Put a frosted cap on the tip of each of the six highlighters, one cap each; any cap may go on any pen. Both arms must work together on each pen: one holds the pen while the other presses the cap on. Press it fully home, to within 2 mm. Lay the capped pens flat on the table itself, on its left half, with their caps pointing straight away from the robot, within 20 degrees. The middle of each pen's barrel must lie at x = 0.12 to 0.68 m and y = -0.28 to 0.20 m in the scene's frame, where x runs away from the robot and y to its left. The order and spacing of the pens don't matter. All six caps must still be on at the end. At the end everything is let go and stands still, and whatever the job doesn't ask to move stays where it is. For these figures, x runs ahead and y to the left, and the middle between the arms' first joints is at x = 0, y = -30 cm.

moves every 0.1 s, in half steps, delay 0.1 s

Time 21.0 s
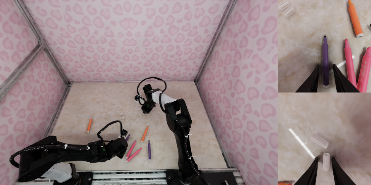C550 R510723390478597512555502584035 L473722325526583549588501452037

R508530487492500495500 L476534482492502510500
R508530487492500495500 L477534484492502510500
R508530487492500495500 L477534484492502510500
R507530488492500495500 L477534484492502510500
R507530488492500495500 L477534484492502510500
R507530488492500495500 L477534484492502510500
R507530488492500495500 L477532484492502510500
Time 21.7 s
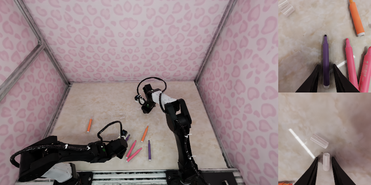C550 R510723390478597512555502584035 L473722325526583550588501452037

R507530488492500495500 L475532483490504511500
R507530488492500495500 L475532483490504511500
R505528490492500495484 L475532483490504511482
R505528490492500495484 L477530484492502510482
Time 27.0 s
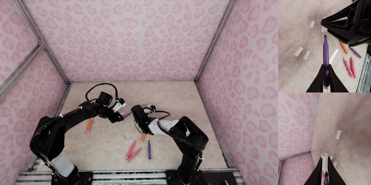C550 R493700379477552582533584457014 L472700361561578513559466427014

R502504499
R502504496
R504506495
R504506495
R504506495
R504506495
R504506495
R504506495
R504506495
R504502495
hold
R500496500
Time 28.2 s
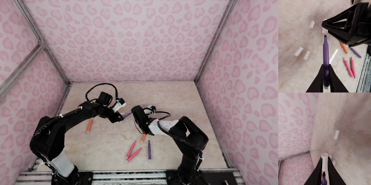C550 R493701378477553582534583456014 L472700361561578513559466427014

R498494501
R498494501
R498494501
R498494501
R498494501
R498494501
R498494501
R498494501
R498494501
R498494501
R498494501
R498494501
R498494501
R500494500
R498496501
hold
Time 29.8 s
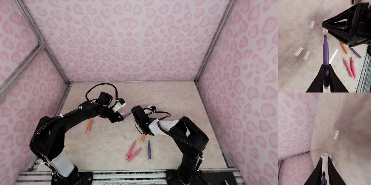C550 R493701378477552582533583456014 L472700361561578513559466427014

hold
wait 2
R497498499500498500506 L500500500500500500506
R494496499
R490496495
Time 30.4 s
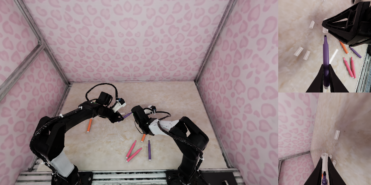C550 R493701378477552582533584456014 L472700361561578513559466427014

R486496493500496500500
R482496490
R483496489500494500500
R480496487
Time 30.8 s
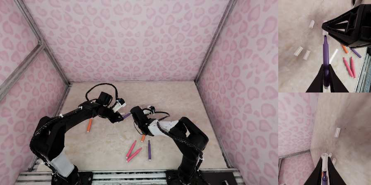C550 R491701377475552582534584457015 L472700360561578512559466427014

R477496484
R472496480
R471496478
R465496480498498501500 L512490514507500496500
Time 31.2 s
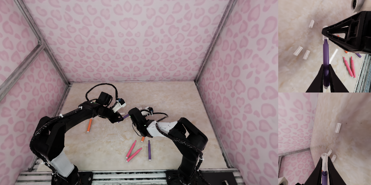C550 R488701374473552581535584458015 L472700360561579512559466427014

R451496472496490505500 L523482528512500492500
R434496464494482509500 L535472542518500488500
R421498456493476512500 L545464554523500485500
R419500453492474513500 L545460561527500483500
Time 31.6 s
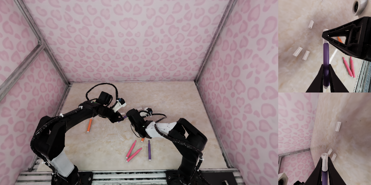C550 R487700373475552582535584458015 L472700360561578511558465427014

R408498448490470514500 L551454567531500482500
R407498449491468515500 L545452566531498482500
R404496448491466515500 L543452565532498484500
R401496447492464517500 L542452564532498484500
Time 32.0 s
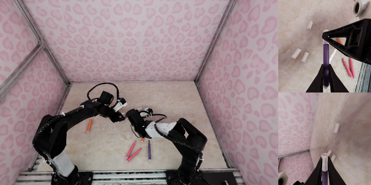C550 R488700373478552582535583457015 L474700361562578510557464427014

R401496447492464517500 L542452564532498484500
R401498447492464517500 L540452565534498483500
R401498447490464518500 L540452565534498483500
R401498447490464518500 L542452564534498483500
R401496447492464517500 L540452565534498483500
R401496447492464517500 L540452565534498483500
R401498447492464517500 L540452565534498483500
R423498462493472514500 L524464548526496488500
R445498478495478510500 L509476532519496492500
R462498489497484507500 L499486520514494496500
R477498498499490506500 L487494506507494500500
R481500500499490506514 L488498500507496500500
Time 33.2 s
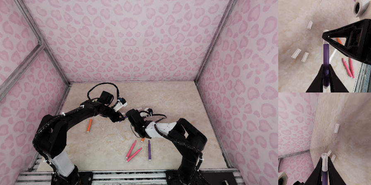C550 R488700373478552583535583457015 L474700361562578509557463427014

R485498503501492504510 L486498497506496501500
R494494499499494503513 L485498495506496501500
R511494498500498500505 L486494490
R532486494 L479492483
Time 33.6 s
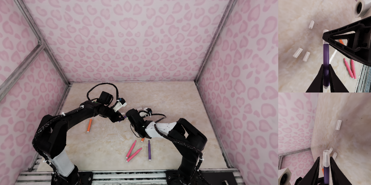C550 R486699373474552582533584458029 L473701361561578511559465427014

R549480487 L472490475
R558482486497486481500 L449494466502492506500
R566492491495474463500 L433498463502484511500
R549518502492446433500 L402510471502458525500
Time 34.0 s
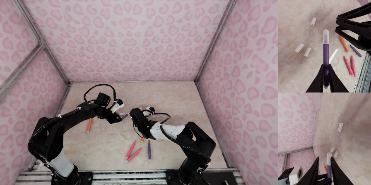C550 R490693371471549582534585461030 L468701359560579513561465429014

R531544504491422410500 L379524479501434538500
R512558507492402400500 L363534491504414543500
R499554510495388401500 L354538502511402546500
R497562507498378406500 L346540510522396541500
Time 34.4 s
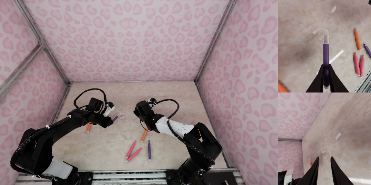C550 R496692375466560572571567478030 L451704356540587528584478450014

R501566502500372409500 L342538515531392537500
R501566497504364418505 L358554516531416525500
R501560497505360427505 L374570520528440517500
R501556494510356439500 L413560521521466510500
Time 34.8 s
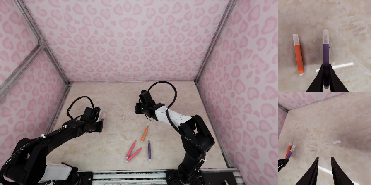C550 R496697380458574552591531528034 L430714354507589546600496491014

R503554493512354449500 L451544520516484506500
R504556488514350460500 L483524521517494503500
R504554488515350469500 L492520513512498504500
R503554483516348480500 L492518503508498505500
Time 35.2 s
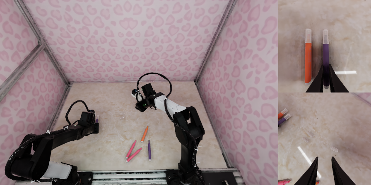C550 R496701386451582529558505582035 L422721357501586552600498502014

R504550481517348489500 L491512497
R506560491514360500505 L490510492501498504514
R511572502512372507505 L491508489501500504505
R514578503501410509500 L490506488499500506507
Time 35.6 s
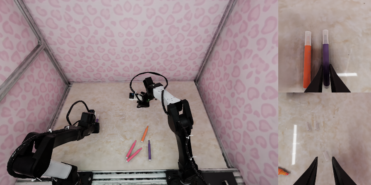C550 R495705393446584506493488599038 L423722358501584554600498502021

R516576499490442507500 L490502488
R514554477483468504500 L494466487
R505528471482482505500 L498432487
R503516465482490505500 L551418479501508504500
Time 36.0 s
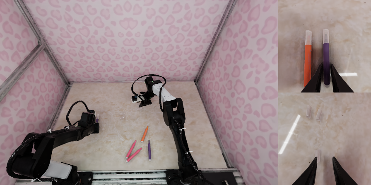C550 R497714399445583495464482592039 L422721358500585553600499502024

R504516469482496505500 L600422473499514503500
R503518472481498503500 L641464453495520503506
R503518472481498503500 L643494445491518504506
R502518475481500503500 L639506450493514507506
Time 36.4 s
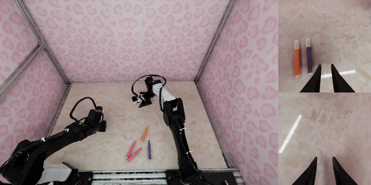C550 R496713397444583493462482591039 L442708355508583556599498488028

R504518481485500503500 L637506458495510508500
R505512490491500501500 L642498465501510504500
R505504497 L644494468504510502500
L644494468504512502506
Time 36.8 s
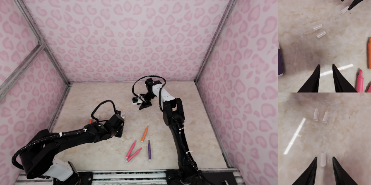C550 R497716394443581486462489592039 L469709348515584552597499474033

L645496470505512504506
L638512470505510504500
L631528470504508507500
L592542476503502508500
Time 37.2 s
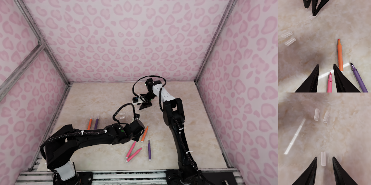C550 R497716394443581486462489592039 L496710343522583552593498464038

L561544484503498508500
L520526494503494505500
L504508502505494504500
L497496507506494501500
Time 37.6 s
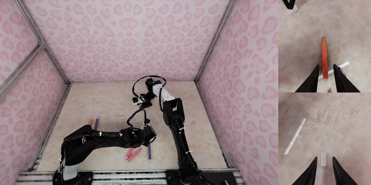C550 R497716394443581486462489592039 L507717339521584550592500461038

L499494506506496501500
L499494506504496502500
L498494504
L498496504
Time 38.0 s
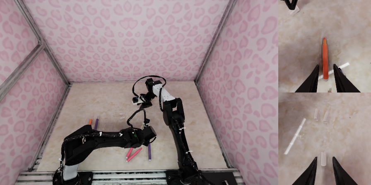C550 R497716394443581486462489592039 L507716340521583552593500463038

L494502502
L493504500
L494506499
L496504498
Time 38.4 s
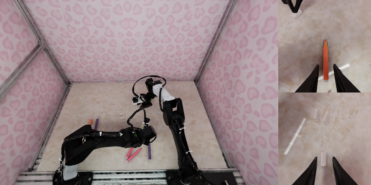C550 R497716394443581486462489592039 L507716341520582553593501464038

L498504497
hold
hold
hold
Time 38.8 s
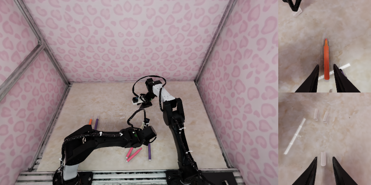C550 R497716394443581487462488592039 L506716340519583553593502464038

hold
R504512499 L501512497
R508526497 L501524494
R508534497 L501532494
R508538495 L501534494
R507532496 L497534495
R507536496496498498500 L495534496
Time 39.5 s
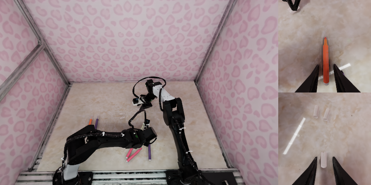C550 R497719395443581487461487591039 L507720340518583552593502464038

R509538492495500496500 L492532491498502501500
R512538490493500493500 L488530489498502504500
R514534488493500493500 L484530487496502505500
R516536487492500491500 L480534484494502509500
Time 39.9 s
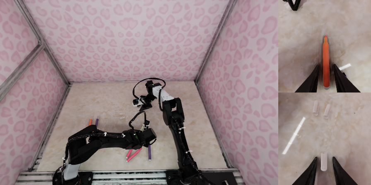C550 R497721395443581487461488591039 L507722340519583553593502464038

R514534488495500492500 L480534484494502509500
R514534488495500492500 L480534484493502507500
R514534488495500492500 L480534484494502509500
R516534487492500491500 L480534484494502509500
R516534487492500491500 L480534484494502509500
R516534487495500492500 L480534484493502507500
R514534488495500492500 L480534484493502507500
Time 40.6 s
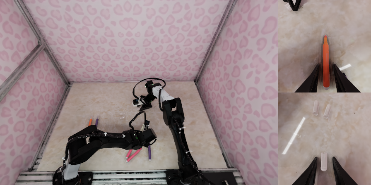C550 R497721395443581487461488591039 L507722340519583553593502464038

R514534488495500492500 L480534484491502508500
R512532490493500490500 L480532484491504508500
R512532490493500490500 L480532484491504508500
R512532490495500489500 L480532484492504510500
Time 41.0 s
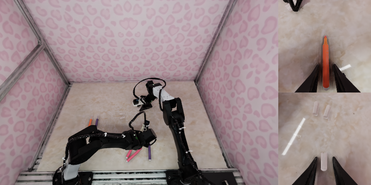C550 R497721395442580486461488591039 L507722340519582554594501465038

R512532490495500489500 L479532483490504511500
R514532488495500489500 L479532483490504511500
R512532490493500490480 L480532484490504511481
R512530490495500492480 L480530484491504508481
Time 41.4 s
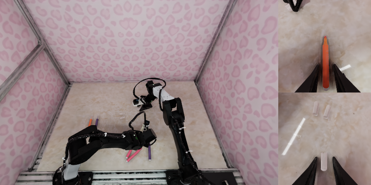C550 R497721394442580486461488591035 L507722340520582554594501465034

R508524495497500492469 L481526489494502509470
R503518501502500496480 L482522488493502507480
R499508506503500498487 L489514490494502506487
R498500508506500501487 L492504495497502502487
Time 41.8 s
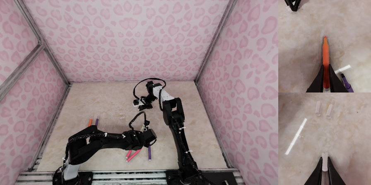C550 R498722393443581484461491592014 L507722340520581554594501465014

R498468508506500501487 L492504495497502502487
R498436508507500500490 L492504495
R502404499527494511490 L491468497
R502372489544490526490 L489430498497504502490
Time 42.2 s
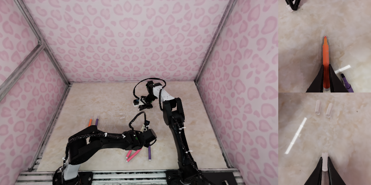C550 R499721393444582485461490592014 L507722340520581554594501465014

R501370476565486541490 L457400518489518498490
R496362493591484555490 L428372540485534491490
R487372506607482561490 L398376571483548478490
R481386515615482563490 L383398581484560472490
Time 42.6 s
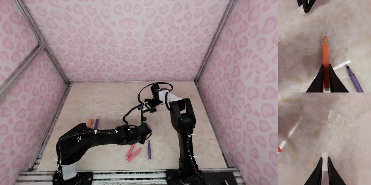C550 R503714383437577497459469586014 L498713344522586547591499459014

R456392510609476560490 L389432568486574471490
R434386498603472555490 L403446556488582467490
R422382501582472545490 L438448533495576467490
R418386499561472534490 L466442517501568466490
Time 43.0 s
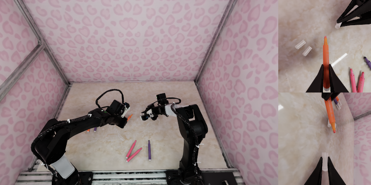C550 R502713378423560519463433564014 L473707360538588530581484444014

R434394505544478526490 L506440501507552471490
R459410503530484521490 L528442499511538476490
R476420504522490519490 L529450500512524482490
R482426502518492517490 L524456504512516485490
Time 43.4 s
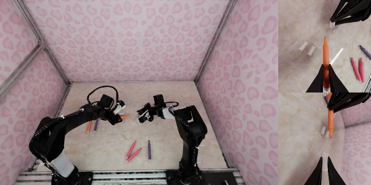C550 R495708378417552521464422551014 L469705361550584519567475430014

R484430501517492515490 L520458509511512488490
R484432498514492515490 L518458510511510488490
R486440497512492511490 L517462511511506491490
R489460498508494509490 L511470510509504492490
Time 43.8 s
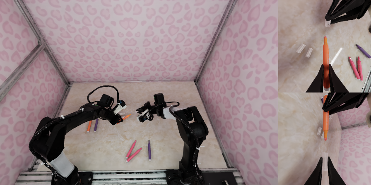C550 R494702379415547523466418546014 L470703360554583517563475426014

R492482498 L507476507507502496490
R496498501 L504480507507500496490
L503486505
L499494503
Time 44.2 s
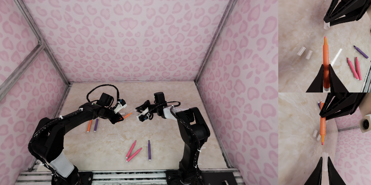C550 R493698378413544522468415543014 L472700361556581518561475425014

R499504503
R499502503 L498506501
R499502503 L499506498
R501504504 L499506498
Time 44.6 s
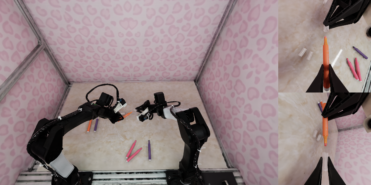C550 R493698378413544522468415543014 L472699361557580520561476424014

R502502503 L499508498
R502502503 L496508498
R502502503 L498508497
R502502503 L498508497
R501504502 L498508497
R501506502 L497506499
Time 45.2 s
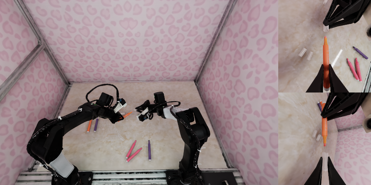C550 R493698378413544522468415542014 L472699361557580520561476424014

R503506501 L499504498
R503506501
R503506501
R492508495
R485512491499498498490
R486512493
R488510493
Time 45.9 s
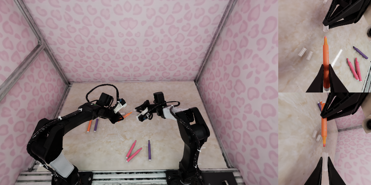C550 R492698378413544521468415542014 L472699361557580520561475425014

R496506498
hold
hold
hold
hold
